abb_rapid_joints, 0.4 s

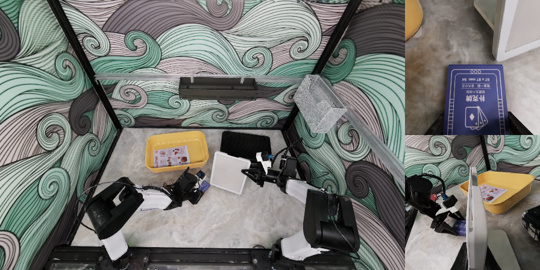R joints -11 92 39 7 -79 -26, 325 -197 167, 32 94 -13, 89 -34 -30, 14. L joints -45 104 42 12 -3 -3, 294 19 18, 49 -43 -76, -66 -75 0, 60. Camera -76 -2 852, 67 0 -74, 1 -100 1
T_ROB_R: MoveAbsJ [-10.6,91.8,39.4,7.4,-78.9,-25.8], vmax, fine, tool0;
T_ROB_R: g_MoveTo 13.9;
T_ROB_L: MoveAbsJ [-44.9,104.1,42.4,11.7,-2.7,-3.4], vmax, fine, tool0;
T_ROB_L: g_MoveTo 59.5;

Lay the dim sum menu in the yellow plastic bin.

T_ROB_R: g_MoveTo 0.0;
T_ROB_L: MoveAbsJ [-45.1,102.0,39.7,12.7,-0.3,-0.4], vmax, fine, tool0;
T_ROB_L: g_MoveTo 54.9;
